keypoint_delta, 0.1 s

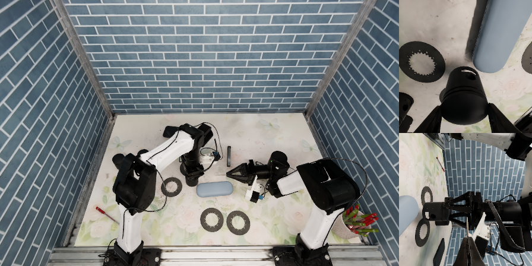R 116 731 395, -100 0 -7, 0 -100 0, 2. L -33 779 429, -2 100 -2, 33 -2 -94, 56. Camera 889, 0 77 64, 100 0 0

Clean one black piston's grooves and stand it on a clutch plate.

R500500500500495500500504500 L506475458471501541533500467
